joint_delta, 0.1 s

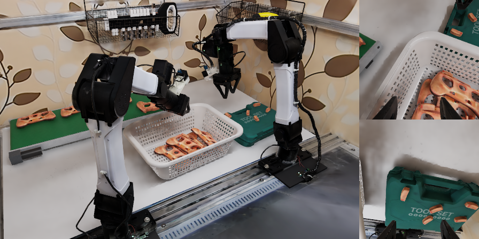R joints 7 105 92 -86 5 -10, 303 -276 145, -13 -10 -99, 31 -95 6, 52. L joints -48 94 62 -11 12 9, 284 -50 148, 33 -68 -66, -89 -46 3, 48. Camera -474 383 634, 74 -42 -52, -49 -87 -1

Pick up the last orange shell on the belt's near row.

R478493451488544348499 L502538575481371400508
